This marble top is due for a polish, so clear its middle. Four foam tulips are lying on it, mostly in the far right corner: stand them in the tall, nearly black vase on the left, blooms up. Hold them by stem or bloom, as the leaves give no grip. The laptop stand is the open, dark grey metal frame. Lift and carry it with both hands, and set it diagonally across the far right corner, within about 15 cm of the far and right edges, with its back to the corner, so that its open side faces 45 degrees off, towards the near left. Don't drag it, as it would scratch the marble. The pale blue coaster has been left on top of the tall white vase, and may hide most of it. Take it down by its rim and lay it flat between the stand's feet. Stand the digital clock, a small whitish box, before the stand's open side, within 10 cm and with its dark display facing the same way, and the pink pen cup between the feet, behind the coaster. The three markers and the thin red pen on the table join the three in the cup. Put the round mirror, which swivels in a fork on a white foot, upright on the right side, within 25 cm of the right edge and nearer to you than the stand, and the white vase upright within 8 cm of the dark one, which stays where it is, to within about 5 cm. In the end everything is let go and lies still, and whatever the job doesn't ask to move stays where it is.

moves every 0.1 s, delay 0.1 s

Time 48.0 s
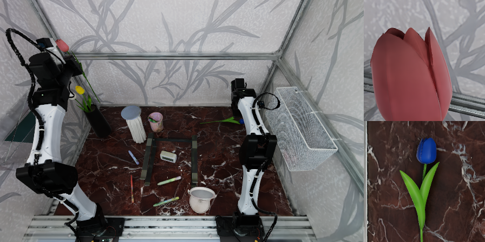C551 R579674410528588539501540408047 L386594410493501600598484507000

hold
hold
hold
R498503505502500500500 L491500496501494500500
R496507510503501501500 L482500492501488500500
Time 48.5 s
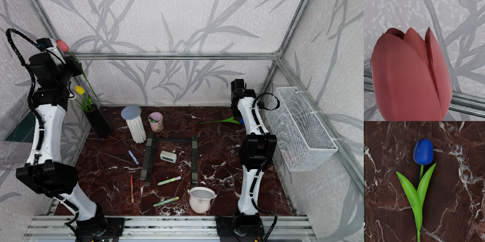C551 R579675409528588538500539408047 L386595410492501600598484508000

R489520519504502501500 L475502487501483500500
R482531528505502501500 L471501482502481500500
R474549533504501501493 L472497477503481500500
R470559536504501501493 L474488473505482501500
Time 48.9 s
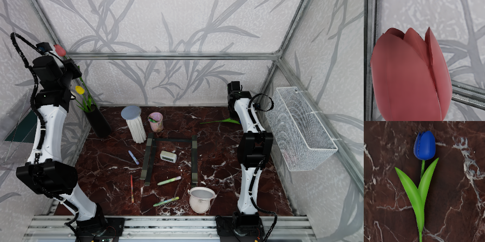C551 R576682413529588538499540408046 L380600409478506597596484523000

R471560535504500500492 L479484474507485501500
R472556535504500500495 L483485478507488502500
R477546531504500500500 L487491489506493502500
R480536530504501500500 L491497499506497501500
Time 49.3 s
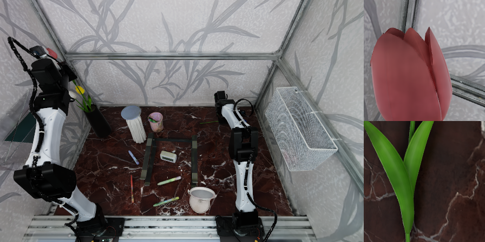C551 R566706421528589535501536407037 L373600404464504593592484536000

R485522528506500501500 L492501505505499501500
R489514526507500501500 L493506510505500501500
R496508521506500500500 L494513512504500501500
R500505519505500500500 L495522513
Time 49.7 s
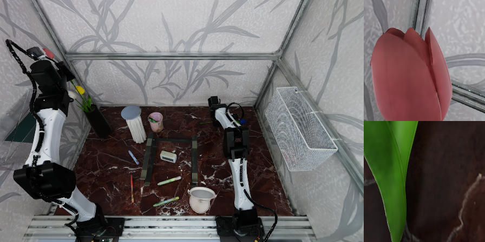C551 R561718427528589535501536407037 L371600404462500592591484538000

R502504516505500500500 L495532512499500500500
R503508512503500501500 L495534510497499500500
R503511509 L488537505497489499500
R501514507 L482541500497480497500
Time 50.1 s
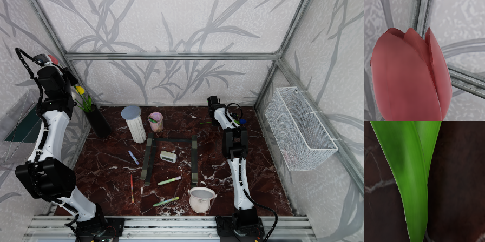C551 R561718430529588538501540408037 L369610407461503592591485539000

R500515504 L482546497497470495500
R500516502 L486551497498464492500
R500517500 L494570505495471490500
R500517499497499501500 L499589514490479489500
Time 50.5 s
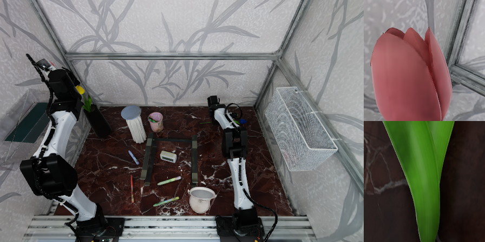C551 R561718432529587541501542409037 L365613405438500578577481561000

R500517498497499501482 L501598517488490490500
R500517497496499501482 L501582511492496493500
R499515497497499501472 L502558503497499495500
R499513498497499502481 L503542503501500496500
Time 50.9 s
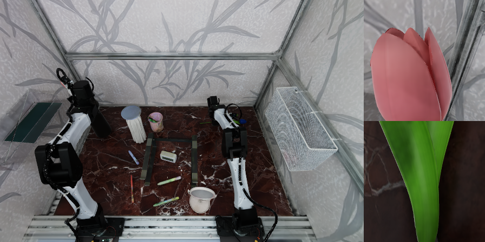C551 R561719432529587540501542409012 L367642410431517571569485571000

R499510499498499502495 L503533503501500497500
R499509499 L504531503500500498500
R499503495 L504524502499500498516
R499498491 L503520501499500498516
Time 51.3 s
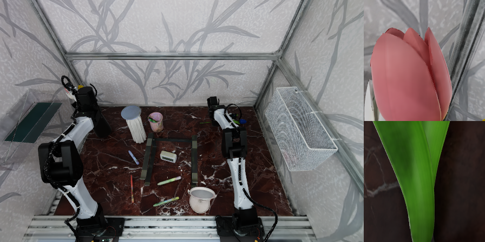C551 R561720432529587540501542409002 L367650410431518570569484571002

R497485481499496501498 L502516501499500498522
R494472472498494501498 L503514500499500499511
R479455474500483499498 L503513500499499499506
R464440485504474498498 L502514499
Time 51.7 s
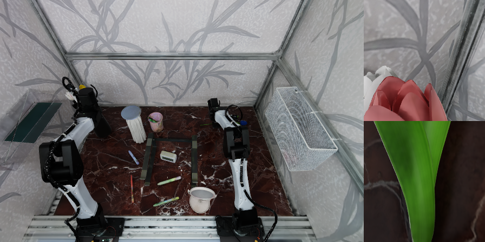C551 R562720426529588538504539408002 L367651410431518570569484571026

R445421503513464497499 L504512494498498499500
R428404519521457496499 L507507489498497499500
R420395523527455495499 L519502479498498499500
R421394520529455494499 L530494469
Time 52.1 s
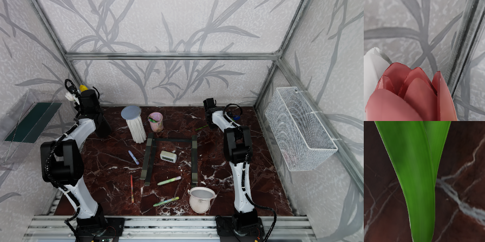C551 R546710422517587546534539414002 L368655409431520570568485572026

R424397512530456492499 L546483467500508499500
R426397507532456491499 L555471470502516498500
R427395499535457490499 L564463477503531497505
R425391494538458490499 L572464484502543495505
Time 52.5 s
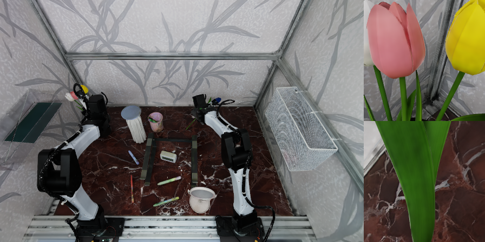C551 R522693422497577564569547446002 L382654401438522575574485565027

R426387486541459490499 L575468486501550495507
R426384481544459491499 L578470485501553496500
R430384471547461491499 L580472482500554497506
R434384465550463492499 L581472479500555497500
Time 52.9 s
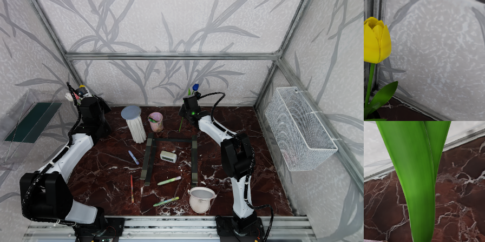C551 R500677415475562575589546492002 L400643397476520595593478528036

R439386456552465493499 L579470475501555497506
R443386450554467494499 L577467472502554496505
R450392444553470496499 L573460470504553496506
R456396440552473499499 L571452468506553495500
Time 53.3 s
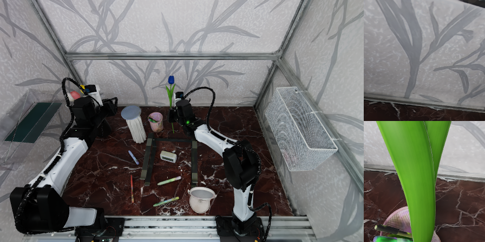C551 R481664401452541578588529538002 L419638394525522594594472482043

R469409449542480503499 L569449466508552495500
R481420460533486506499 L567453466507552496500
R493430476523493509499 L562462472505549497500
R501439484516497510499 L558469476503547497500
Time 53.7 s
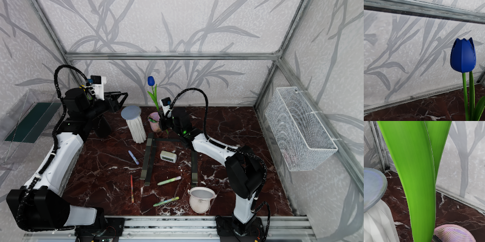C551 R471656388438525574578512562002 L435625390562514578577470444046

R504443489513499510499 L544476483502534498500
R505444489513499510499 L533479489503523499500
R505444489513499510499 L520485489502514500500
R505444489512499510499 L512488490502509500500
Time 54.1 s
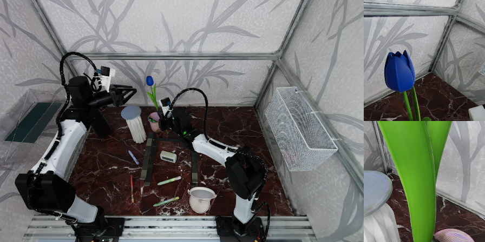C551 R470655387437523574577509563002 L448618390585510552553469421046

R504444489512499510499 L507492490501506500500
R505443489512499510499 L506494492501505500500
R504447490512499510499 L505494492501505500500
R503458492510499508499 L505494493501504500500
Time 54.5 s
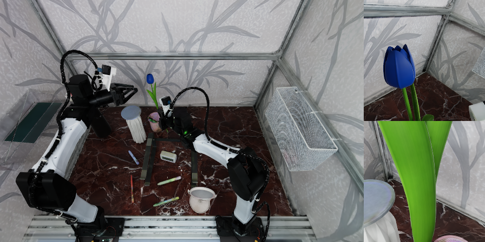C551 R471650386436518575577509564002 L450617389586509550550469419046

R500475495506499505499 L505494494502504500500
R498494498 L503496496
R498504500 L502498497
R498506501
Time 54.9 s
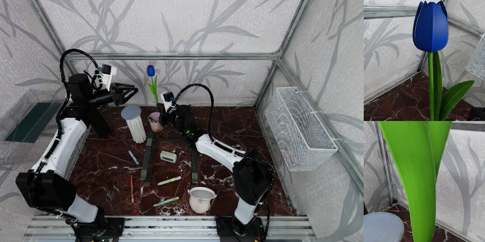C551 R471640384434508575575509565002 L451616388588509547547470417046

R499506502
R499506502
R499505501
R499506502
R499505502
R499505501
R499505501
R499505501
R499505501
R499505501
R500504501
R500502501
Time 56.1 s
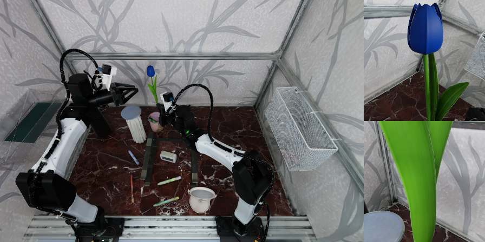C551 R471640385434508575575509565002 L451616388588508546547470417046

hold
hold
hold
hold
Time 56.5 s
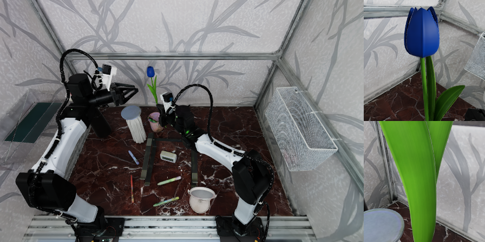C551 R471641385434509575575509565002 L451616388588508546547470417046

hold
L503496507502496499500
L507492514504494497500
L521494523505493494500
L532498530505492491500
L537508533502494492500
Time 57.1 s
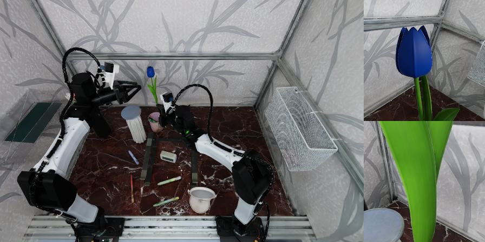C551 R471641385434509575575509565002 L456613390587503549548474416046

L535514531499496495500
L524513526498497497494
L517507520499498499494
L508497511501498499477
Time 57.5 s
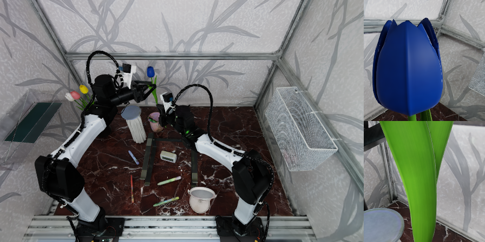C551 R471641385434509575575509565002 L469618397587501549547472416042

L503493505502499499480
L500495503501499499469
L499497503500499499479
L499498503500499499494
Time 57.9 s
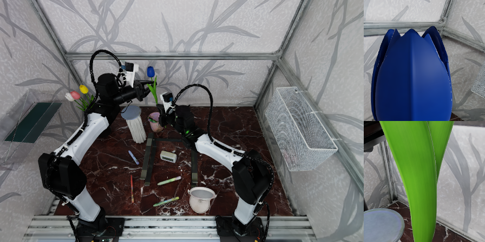C551 R471641385434509575575509565002 L470617398587500550548472417005

L500498502
L500498502
L500498502
L500499502
L500500502
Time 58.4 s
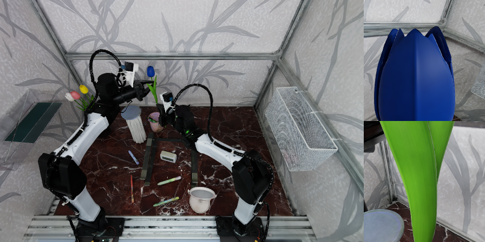C551 R471641385434509575575509565002 L470617399587500550548472417001

R500501500500500500516
R500501500500500500516
R500501500500500500512
R500500499
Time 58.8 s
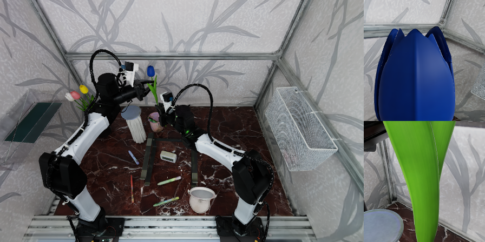C551 R471641385434509575576509565016 L470617399587499550547472416001

R500500500
hold
R500500500500500500513
R500500499500500501513
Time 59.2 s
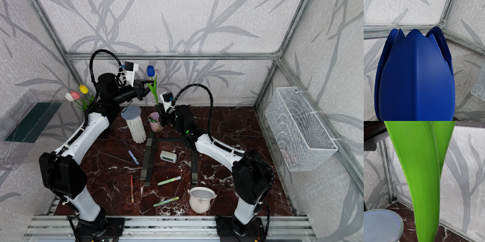C551 R471641385434509575576509565020 L470617399587499550547472416001

R504500495500500500507 L499501500
R509501490 L499502501
R524507481496503499500 L491503497499495502499
R538510472494507498500 L482503493500492504499
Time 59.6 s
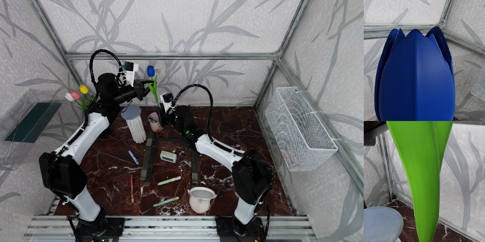C551 R472643384435511575576509565029 L470617399587499550548472416001

R554517467486517495510 L462503478499485507499
R563527466478526492510 L445499462500480509499
R565541465471532488516 L428490454502475511499
R565557463466533485511 L421484453504472512499
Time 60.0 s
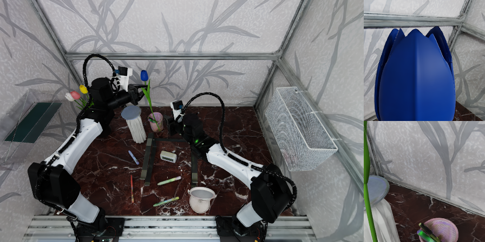C551 R485646374446523581584513552041 L460618393579505561560473425001

R565566461463533483516 L418488466504470514499
R567569459463533483511 L416498478501468514499
R565563457464532483508 L414504499499465514499
R562552457467530484500 L413505512497464514499
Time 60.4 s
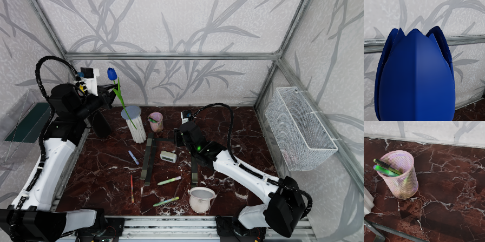C551 R499661364474556579597514522060 L434607381556504583583487445001

R553540465472526486500 L417501526498465513499
R545537473476522487500 L420491535501466513499
R530534488484513489500 L428491547501468512499
R519531500491506491500 L434495554500470511499
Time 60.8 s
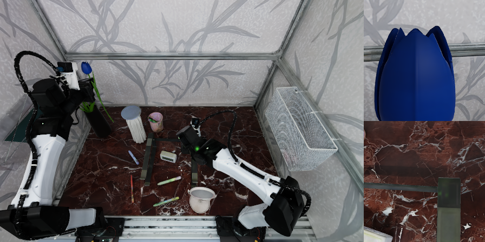C551 R510671356496576565600507498061 L409604388522508597597498478001

R514520502496503493500 L443495557500474509499
R513514499498502495500 L450494556500477508499
R510511497498501495500 L465492542501485506499
R509510497498501495500 L478492529501491504499
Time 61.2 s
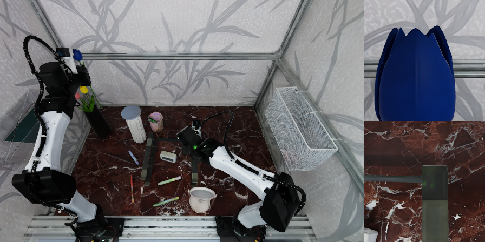C551 R512676357501579561600504494061 L394602408498509600600505502001

R509508497498501496500 L488496511500495503499
R509508497498501496500 L492496502500497502499
R509508497498501496500 L495499498
R508508497498501496500 L495501498
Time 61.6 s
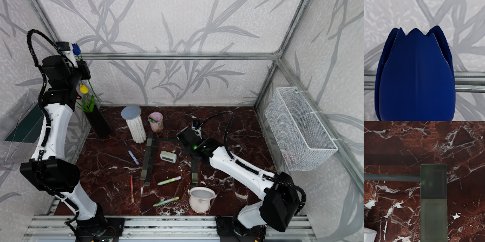C551 R512676357501579561600503494061 L391601414493508599600507506001

R507506497499501496500 L496501498
R506503498499500497500 L496501498
R505502499 L496500498
R503501499 L497500499
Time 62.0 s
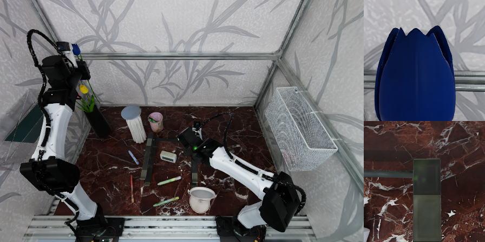C551 R513678356503580560600501494061 L390601414493508599599508507001

hold
hold
L501498499
hold
